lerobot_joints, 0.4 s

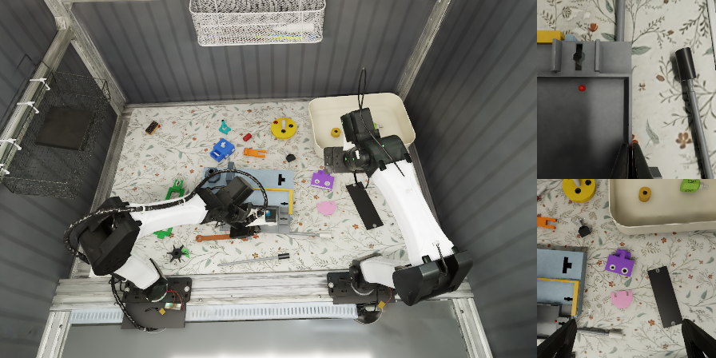R joints 15 70 78 -69 8 13, 277 -253 252, 50 0 -87, 0 -100 0, 93. L joints -52 90 49 -26 20 39, 163 3 53, -4 -51 -86, -100 9 0, 3. Camera -182 -48 959, 50 1 -86, -3 -100 -3
{"right_j1.pos": 14.6, "right_j2.pos": 69.8, "right_j3.pos": 78.5, "right_j4.pos": -69.2, "right_j5.pos": 7.7, "right_j6.pos": 12.9, "right_grip.pos": 100, "left_j1.pos": -51.7, "left_j2.pos": 89.8, "left_j3.pos": 49.4, "left_j4.pos": -25.9, "left_j5.pos": 20.1, "left_j6.pos": 38.8, "left_grip.pos": 3}

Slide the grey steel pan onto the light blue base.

{"right_j1.pos": 14.6, "right_j2.pos": 69.8, "right_j3.pos": 78.5, "right_j4.pos": -69.2, "right_j5.pos": 7.7, "right_j6.pos": 12.9, "right_grip.pos": 100, "left_j1.pos": -49.8, "left_j2.pos": 91.7, "left_j3.pos": 51.8, "left_j4.pos": -27.0, "left_j5.pos": 20.7, "left_j6.pos": 40.6, "left_grip.pos": 1}
